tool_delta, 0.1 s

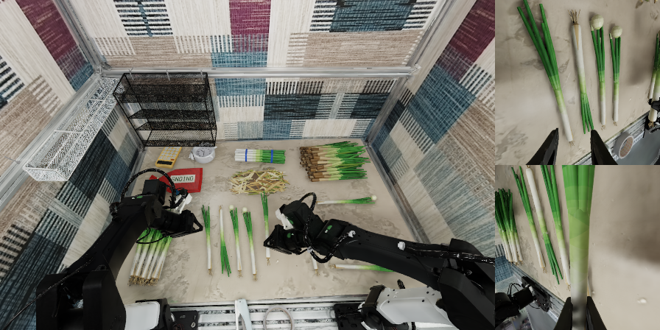R 62 714 247, -65 75 11, 75 65 -5, 13. L -181 691 289, 53 84 13, 85 -53 -2, 32. Camera 798, -1 78 63, 100 1 0

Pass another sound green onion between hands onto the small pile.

R521439505545501505497 L515576525448502491501
